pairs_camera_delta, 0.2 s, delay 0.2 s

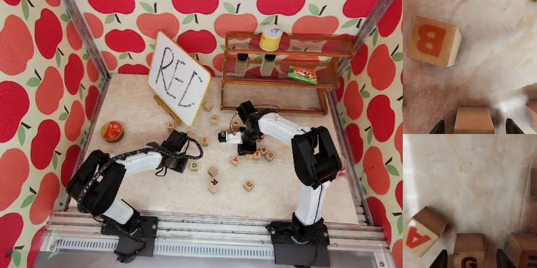R 165 60 1023, -17 47 87, 4 -88 48, 48. L -100 118 1015, 13 20 97, 92 33 -20, 55. Camera 955, -1 -51 -86

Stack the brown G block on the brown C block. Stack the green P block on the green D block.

R: position x=+2 y=+11 z=+13 rotation rx=-2.1 ry=+1.1 rz=+0.0 grip=-1 | L: position x=+0 y=+2 z=+0 rotation rx=-0.4 ry=+0.6 rz=+0.7 grip=+1
